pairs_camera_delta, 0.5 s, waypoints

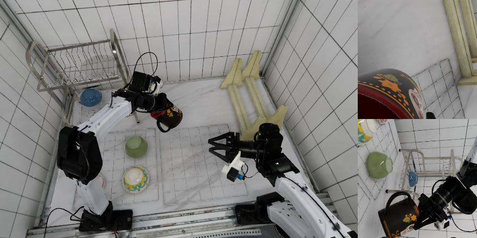R 117 94 687, -96 -7 26, -16 -65 -74, 52. L -41 -58 862, 66 8 75, 75 -16 -64, 9. Camera 864, -3 -55 -83

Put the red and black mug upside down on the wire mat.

R: position x=+0 y=+0 z=+0 grip=-1 | L: position x=+29 y=-7 z=-45 rotation rx=-0.5 ry=+15.1 rz=-12.0 grip=-9
